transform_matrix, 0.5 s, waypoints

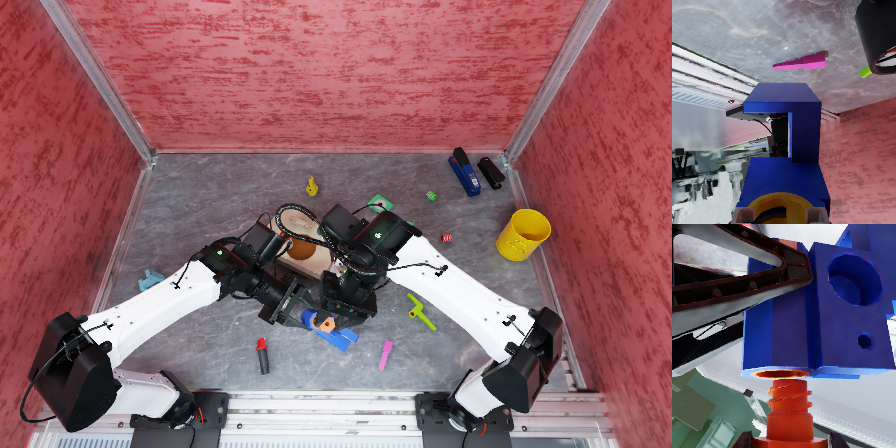R 127 -18 236, -36 44 -82, -14 -90 -41, 31. L 157 20 167, -29 -72 -63, 85 -49 17, 36. Camera -83 -38 924, 52 1 -85, 1 -100 -1
right matrix: 0.921 -0.143 -0.362 0.127 0.031 -0.899 0.436 -0.018 -0.388 -0.413 -0.824 0.236; gripper: 0.031
left matrix: 0.436 0.853 -0.288 0.157 0.488 -0.493 -0.720 0.020 -0.756 0.173 -0.631 0.167; gripper: 0.036

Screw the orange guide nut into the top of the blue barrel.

right matrix: 0.925 -0.137 -0.353 0.128 0.039 -0.893 0.449 -0.013 -0.377 -0.429 -0.821 0.237; gripper: 0.000
left gripper: 0.000
